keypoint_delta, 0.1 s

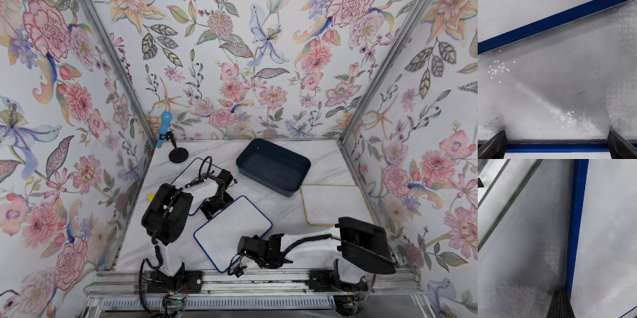R 46 871 239, -26 91 33, -62 -42 66, 0. L -104 872 412, -3 100 5, 76 -1 65, 94. Camera 886, -1 77 64, 100 1 0

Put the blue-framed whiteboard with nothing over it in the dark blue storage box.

R496473499468481527472474526 L504507488517503472517497472
